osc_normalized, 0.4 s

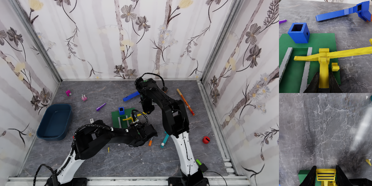R 409 -116 76, 1 -8 -100, -97 -23 0, 31. L 343 -27 31, 83 20 -51, 23 -97 -1, 14. Camera -128 -65 903, 64 0 -77, 0 -100 0

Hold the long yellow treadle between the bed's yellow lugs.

[0.030, 0.011, -0.003, 0.011, -0.031, -0.003, -0.04, 0.000, -0.003, 0.000, 0.000, 0.000, 0.000, 1.00]
